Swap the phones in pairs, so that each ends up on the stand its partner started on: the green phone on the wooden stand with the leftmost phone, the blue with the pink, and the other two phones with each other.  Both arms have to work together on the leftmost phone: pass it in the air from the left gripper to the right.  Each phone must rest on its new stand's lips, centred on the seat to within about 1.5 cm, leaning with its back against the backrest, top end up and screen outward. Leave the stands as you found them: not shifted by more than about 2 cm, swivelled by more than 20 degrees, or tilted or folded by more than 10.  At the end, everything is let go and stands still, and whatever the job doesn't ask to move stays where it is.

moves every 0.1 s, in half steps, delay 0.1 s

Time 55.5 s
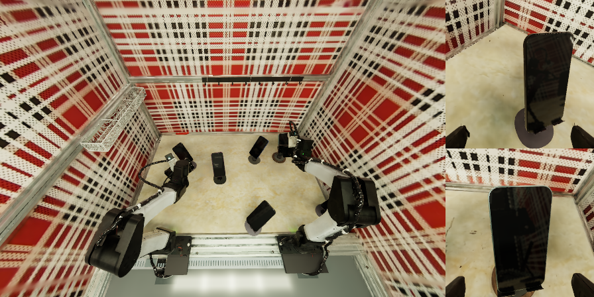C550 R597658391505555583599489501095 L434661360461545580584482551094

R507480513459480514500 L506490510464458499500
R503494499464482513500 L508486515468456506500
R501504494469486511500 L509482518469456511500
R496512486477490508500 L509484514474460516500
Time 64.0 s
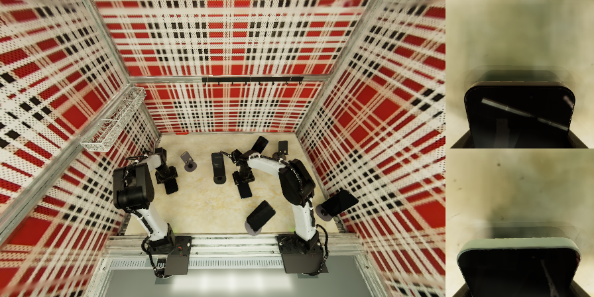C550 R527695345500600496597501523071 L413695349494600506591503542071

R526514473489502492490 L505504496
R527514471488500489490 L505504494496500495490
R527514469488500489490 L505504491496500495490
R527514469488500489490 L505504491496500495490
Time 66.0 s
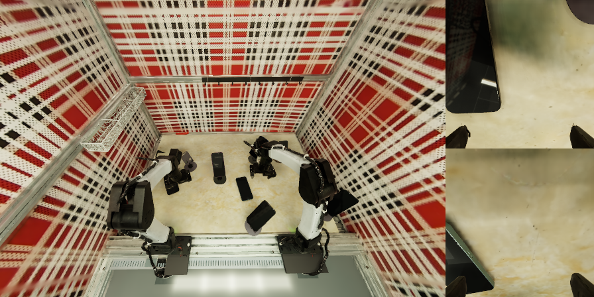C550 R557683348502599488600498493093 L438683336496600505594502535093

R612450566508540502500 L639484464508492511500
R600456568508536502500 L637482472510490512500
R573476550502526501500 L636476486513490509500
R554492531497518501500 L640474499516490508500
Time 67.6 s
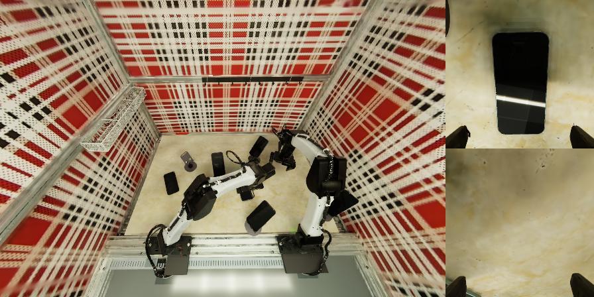C550 R583677361498599490593498463093 L531680331494597523598502520093

L497494501506496505500
L498492504505496503500
L500494504505496503500
L499498502505496503500
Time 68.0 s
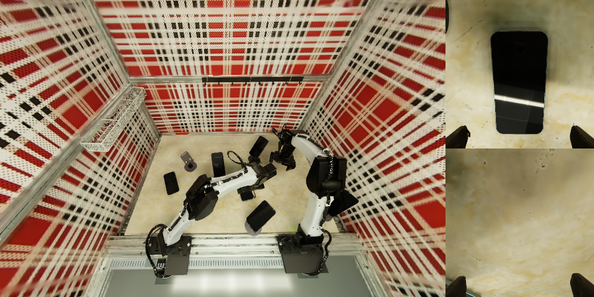C550 R583676361498599490593498463093 L531679331492597523598503521093

L499498502505498503500
hold
hold
hold
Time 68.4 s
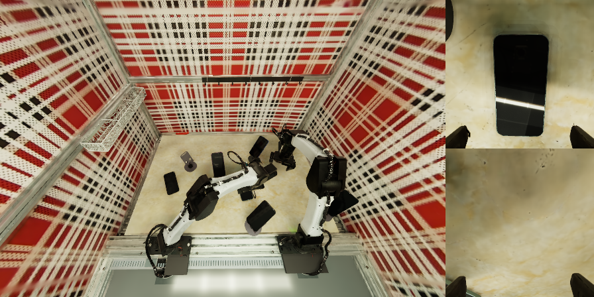C550 R583676361498599490593498463093 L531679332491596525597503522093

hold
hold
L499508515507500499500
L498518530513500500500
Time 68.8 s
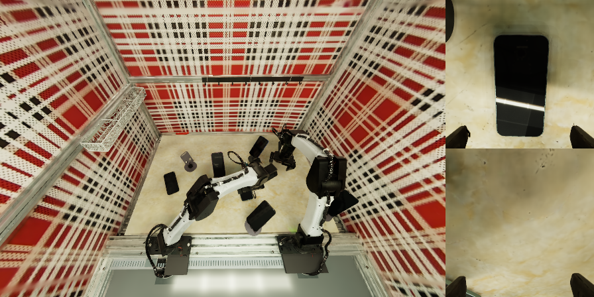C550 R583676361498599490593498463093 L531679332491596526597503522093

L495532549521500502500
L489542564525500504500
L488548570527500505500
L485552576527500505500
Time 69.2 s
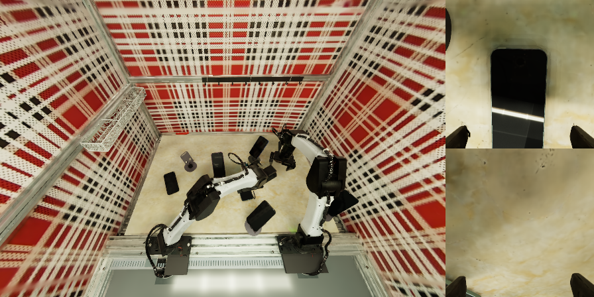C550 R583676361498599490593498463093 L530683336489593534597503523093

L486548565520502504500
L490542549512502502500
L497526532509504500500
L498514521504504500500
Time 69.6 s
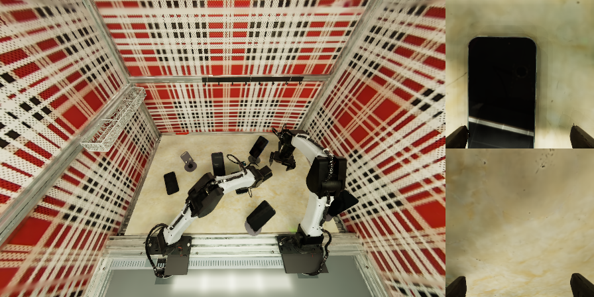C550 R583676361498599490593498463093 L528690343487590541597503524093

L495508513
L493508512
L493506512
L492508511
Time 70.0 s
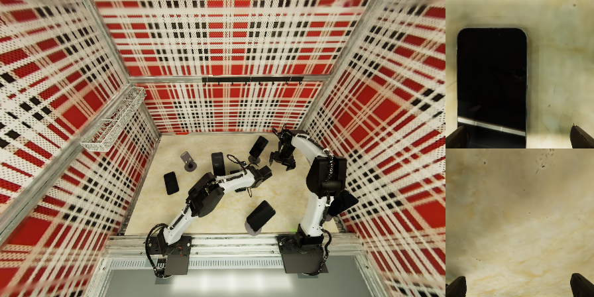C550 R583676361498599490593498463093 L529690344488590542597502523093

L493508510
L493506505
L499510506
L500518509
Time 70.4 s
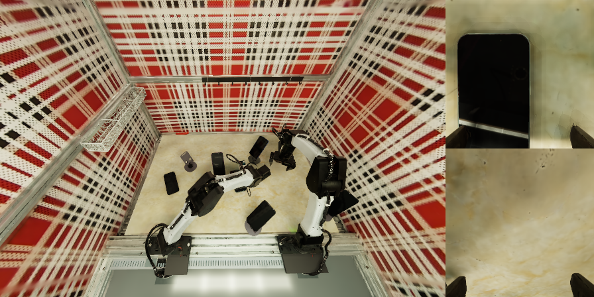C550 R583676361498599490593498463093 L528691346487589543597503522093

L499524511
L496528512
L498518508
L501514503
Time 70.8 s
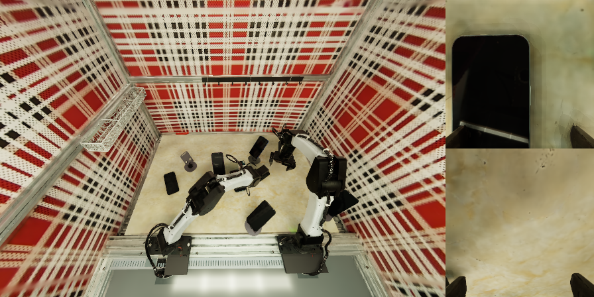C550 R583676361498599490593498463093 L527694348487589544597503522093

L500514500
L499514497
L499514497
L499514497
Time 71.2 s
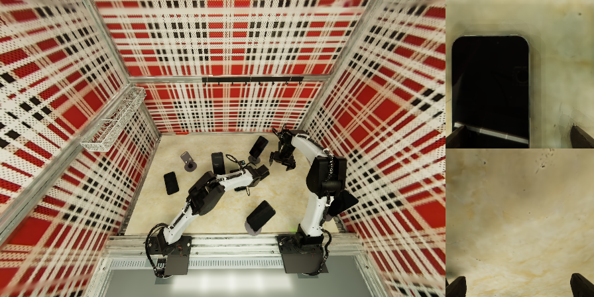C550 R583676361498599490593498463093 L527693348487589545598503522093

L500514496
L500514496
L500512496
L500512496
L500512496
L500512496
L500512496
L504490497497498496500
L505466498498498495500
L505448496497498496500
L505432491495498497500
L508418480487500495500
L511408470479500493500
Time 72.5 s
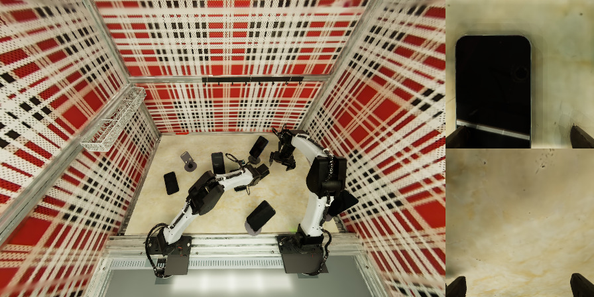C550 R583676361498599490593498463093 L528690348488590541598503522093

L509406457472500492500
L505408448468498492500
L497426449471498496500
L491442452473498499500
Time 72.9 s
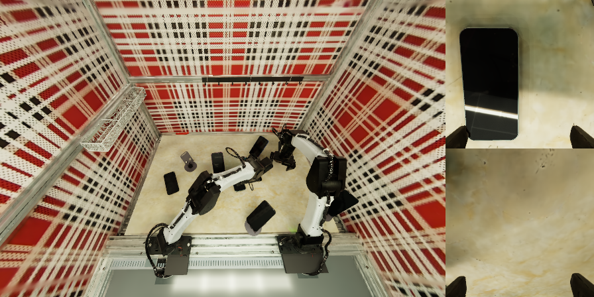C550 R583676361498599490593498463093 L531681344493595531598500521093

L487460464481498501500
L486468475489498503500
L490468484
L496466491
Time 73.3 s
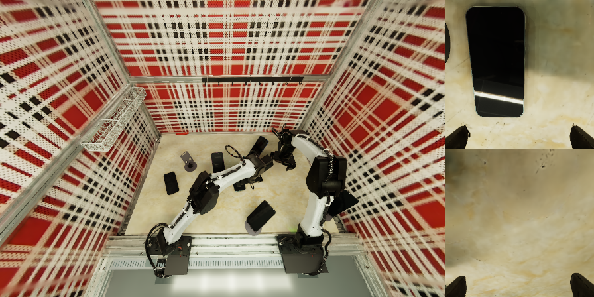C550 R583676361498599490593498463093 L530679340492597522598503522093

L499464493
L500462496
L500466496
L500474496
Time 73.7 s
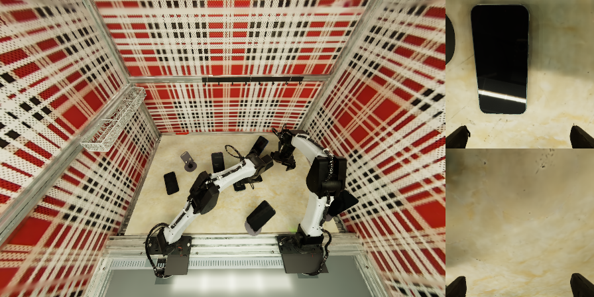C550 R583677361498599490593498463093 L529678340491597521597504522093

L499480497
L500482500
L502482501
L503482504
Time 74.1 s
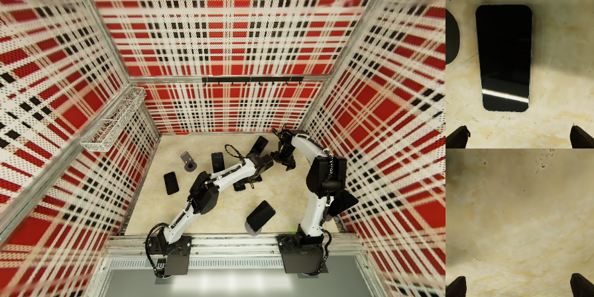C550 R583677361498599490593498463093 L529677339490597520597505523093

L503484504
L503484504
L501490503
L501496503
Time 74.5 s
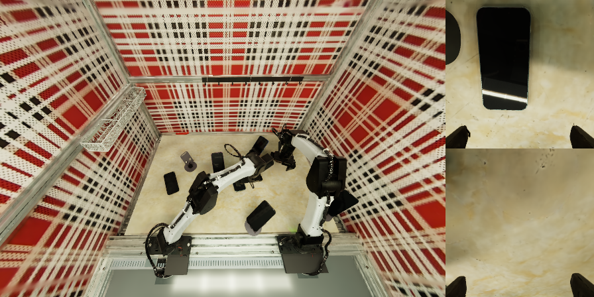C550 R583677361498599490593498463093 L529675339491597521597504523093

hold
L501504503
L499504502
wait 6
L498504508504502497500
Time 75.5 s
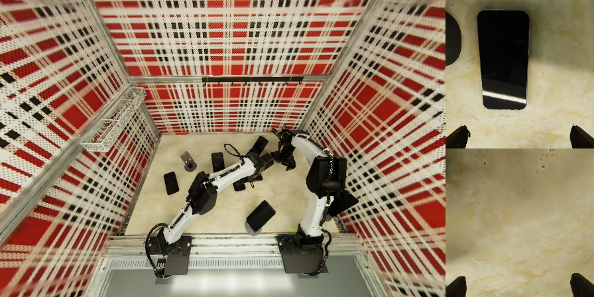C550 R583677361498599490593498463093 L529674340492597522597503523093

L494504515509502496500
L486516522514502496500
L482524529517502498500
L477534540520502497500
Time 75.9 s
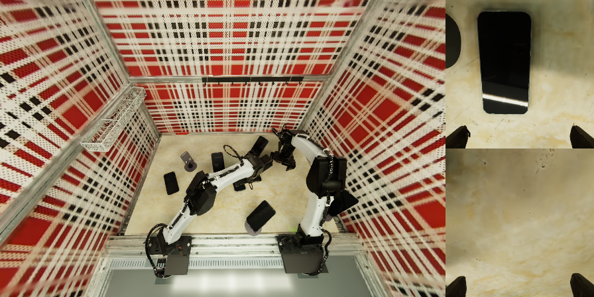C550 R583677361498599490593498463093 L528677340492597525597502523093

L473544547522502498500
L476556546518502500500
L484560544516502499500
L494554537512504499500
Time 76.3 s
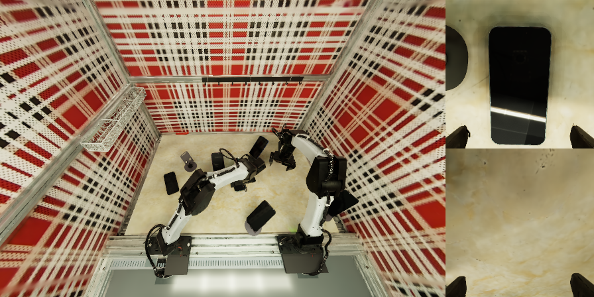C550 R583677361498599490593498463093 L522685344491595531597502523093

L496550529507504499500
L500536521
L498530512
L496528507
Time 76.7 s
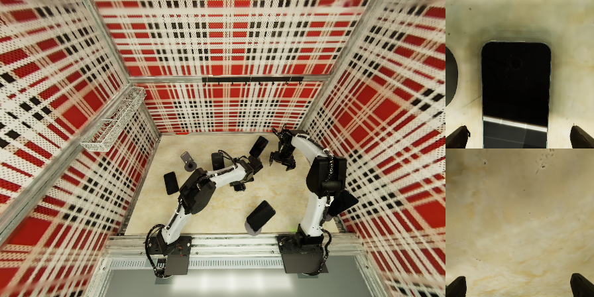C550 R583677361498599490593498463093 L522688348493593536597498523093

L493530501497502505500
L491530500496502507500
L491530500496502507500
L491528500496502507500
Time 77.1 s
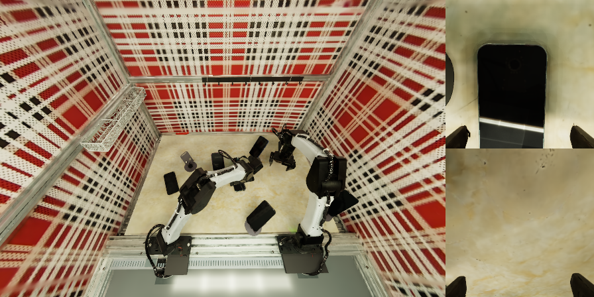C550 R583677361498599490593498463093 L522689349494593536597497522093

L491526500496500507500
L495526502
L496526507
L498524508
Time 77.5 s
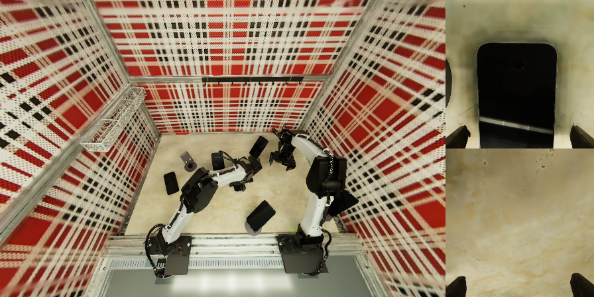C550 R583677361498599490593498463093 L521693349491593535598501522093

L499522511
L501514507
L503506504
L502502501
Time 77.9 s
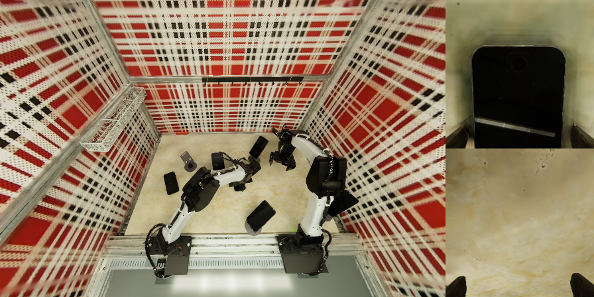C550 R583677361498599490593498463093 L521696350491593535597501522093

L502502501
hold
hold
L500502500501500498460
L500504500501500498460
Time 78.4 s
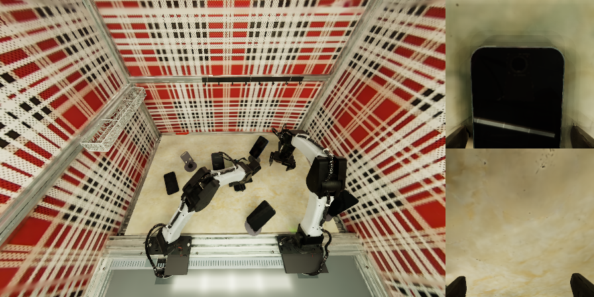C550 R583677361498599490593498463093 L521696350491593535597501522083

L503504499499500497460
L502504496498500499460
L501504498498500499460
L501504498498500499460
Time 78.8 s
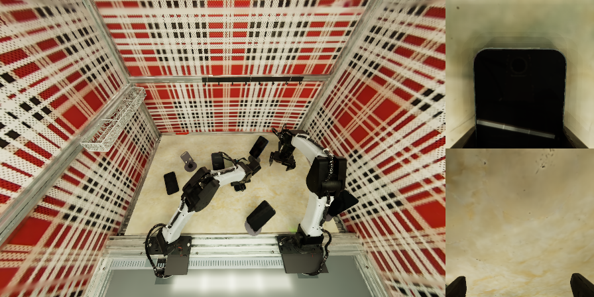C550 R583677361498599490593498463093 L521696351491593536597501522071

L503478499
L504452500500500496490
L505428498501500498490
L507406495499498502490
L521362491504498500490
L534328486509496496490
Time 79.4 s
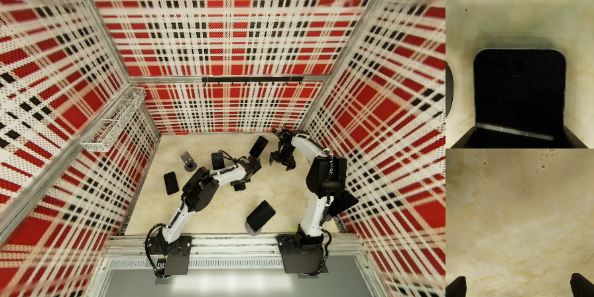C550 R583677361498599490593498463093 L521691350489593534597503522071

L515308481515494497490
L492298476520494501490
L441314487524494506490
L401316507529494504490
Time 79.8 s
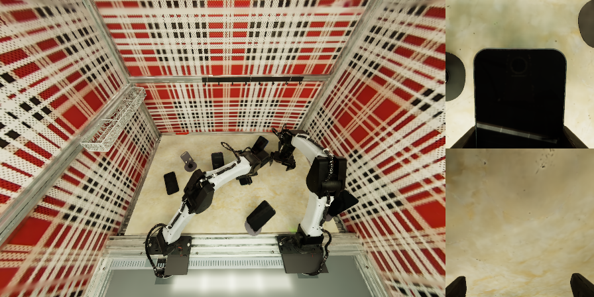C550 R583677361498599490593498463093 L526671350492592538597500523071

L365328524535492503490
L344344540539490503490
L335372551545482505490
L341392557547478505490
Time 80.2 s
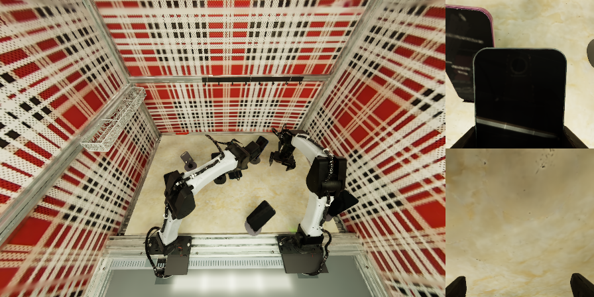C550 R583677362498599490593498463093 L507653352487588546596500527071

L356406560551470506490
L360412564554462506490
L365420567560456507490
L366430565561454509490
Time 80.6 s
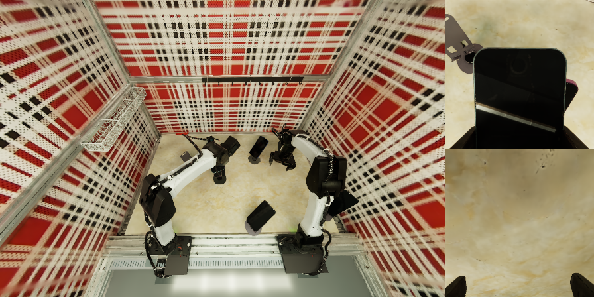C550 R583677362498599490593498463093 L480649360471577557590501545071

L364446553562454515490
L363454545564454520490
L359468523563456526490
L358472509563458531490
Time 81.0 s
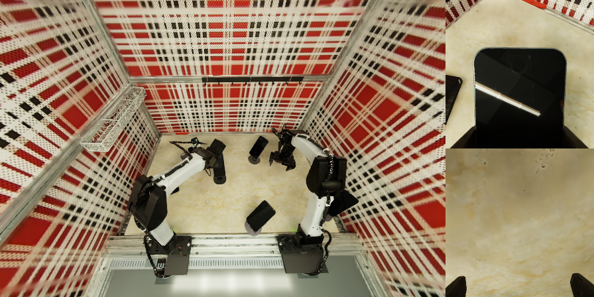C550 R583677362498599490593498463093 L460654364453565560580502560071

L370470490560462532490
L383462481557464530490
L414452487548470525490
L438448490542476520490
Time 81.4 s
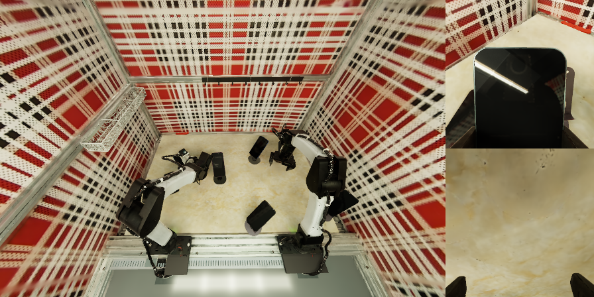C550 R583677362498599490593498463093 L437665358432545558567507574071

L465440502535484514490
L481436506529488509490
L493432510527492505490
L493432510525492504490
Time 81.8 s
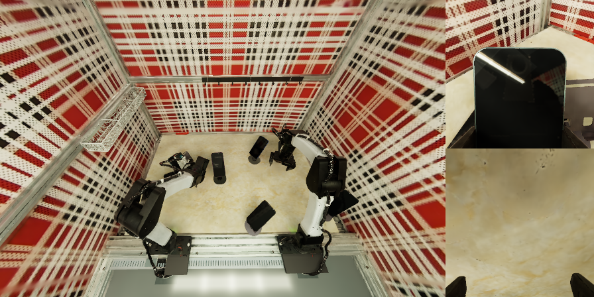C550 R583677362498599490593498463093 L434665357428539557564506576071

L494436508523492503490
L493438505520492504490
L495446504517494502490
L497460505512496502490
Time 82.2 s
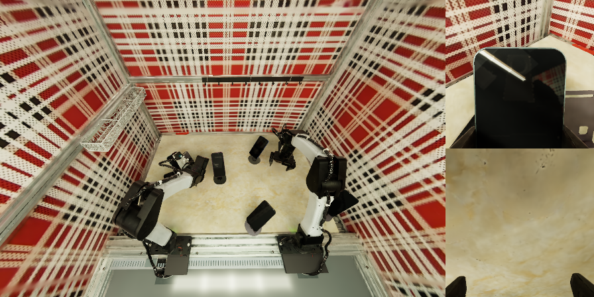C550 R583677362498599490593498463093 L433661357427535558563502578071

L501476507506498501490
L502490505
L503498504
L502504501
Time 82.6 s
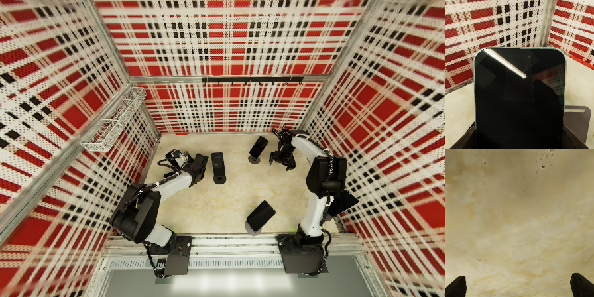C550 R583677362498599490593498463093 L433657358426532559561498579071

L502506501
L502506501
L502506501
L501506498
L501506498
L501506498
L502506501
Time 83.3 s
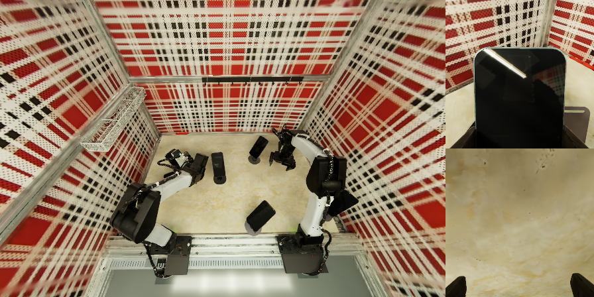C550 R583677362498599490593498463093 L433656358425532559561499579071

L502506501
L502504501
L508494523504500502490
L516484547507500504490
L524480578511500510490
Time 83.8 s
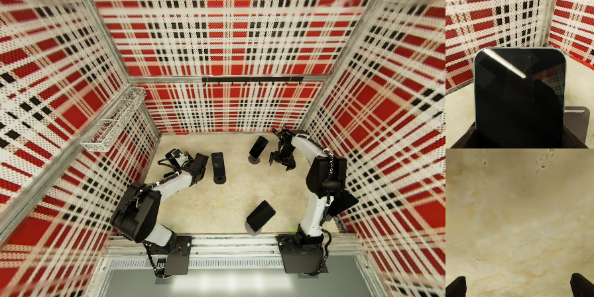C550 R583677362498599490593498463093 L433656360425532559562500579071

L527476595513500514490
L518482595514496516490
L508486588515494515490
L491496561512494511490
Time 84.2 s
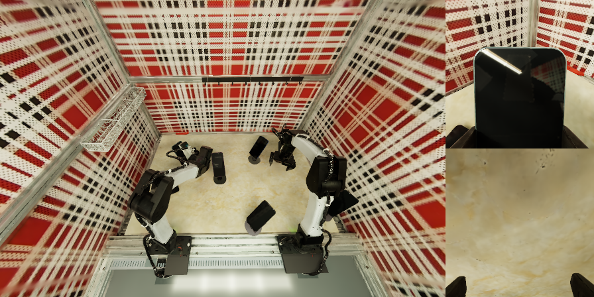C550 R583677362498599490593498463093 L438656374425526561563502578071

L478506538510496507490
L474514523508496502490
L476524516509496500490
L487538507
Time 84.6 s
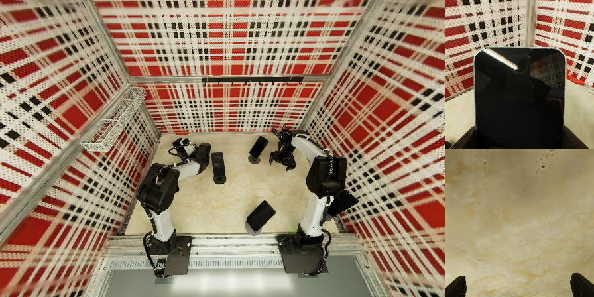C550 R583677362498599490593498463093 L435657381422521559561502579071

L498546499
L505546491
L508544489
L507536488
